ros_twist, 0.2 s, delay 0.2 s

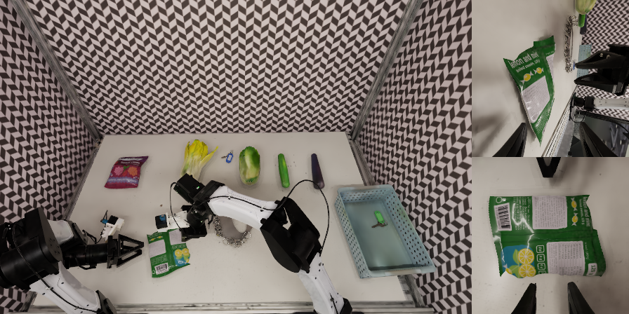R 249 123 62, -13 49 -86, 96 27 0, 30. L 206 263 53, 26 -89 -37, 5 -37 93, 56. Camera -109 -48 883, 64 0 -77, -1 -100 -1

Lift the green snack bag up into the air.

right_twist: {linear: {x: 0.003, y: 0.001, z: -0.001}, angular: {x: 0.00, y: 0.00, z: 0.00}}
right_gripper: {position: 0.030}
left_twist: {linear: {x: 0.000, y: 0.000, z: 0.000}, angular: {x: 0.00, y: 0.00, z: 0.00}}
left_gripper: {position: 0.056}
